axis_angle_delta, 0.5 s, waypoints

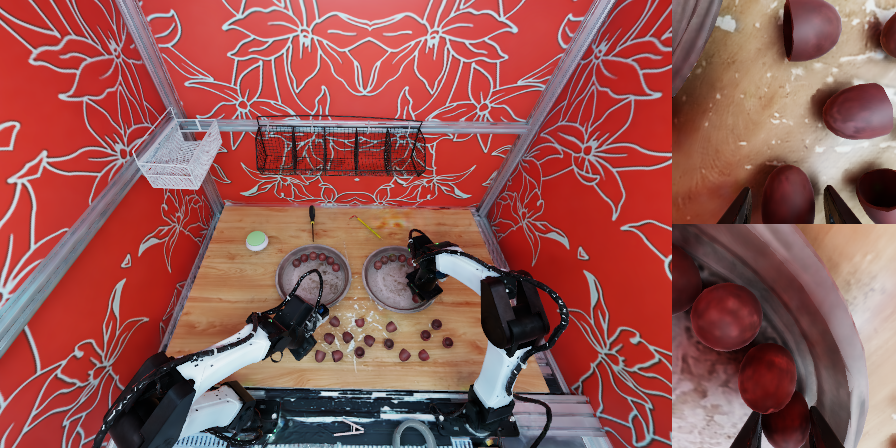R 331 -214 26, -1 -1 -100, -85 -52 1, 28. L 188 145 22, 25 -28 -93, -75 -66 0, 47. Camera -92 60 861, 66 0 -75, 1 -100 1

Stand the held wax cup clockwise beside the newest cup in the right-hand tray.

right position: -0.1 0.1 0.1; rotation: 0.19 0.63 0.75 0.7; gripper: 2.3
left position: 0.0 -0.1 0.1; rotation: 0.71 0.69 -0.15 0.4; gripper: 4.7
